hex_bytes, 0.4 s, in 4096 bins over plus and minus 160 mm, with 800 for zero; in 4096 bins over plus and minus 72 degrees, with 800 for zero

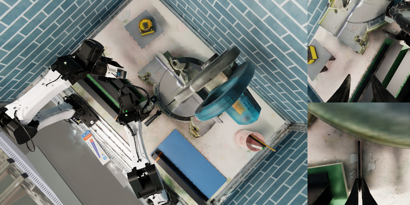R -56 895 12, 26 94 21, 61 1 -79, 7. L -157 740 174, 60 80 6, -22 24 -95, 40. Camera 909, 0 100 5, 100 0 0

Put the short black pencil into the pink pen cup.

7E587E58C8007FD7FCFFF80080080080080080093C
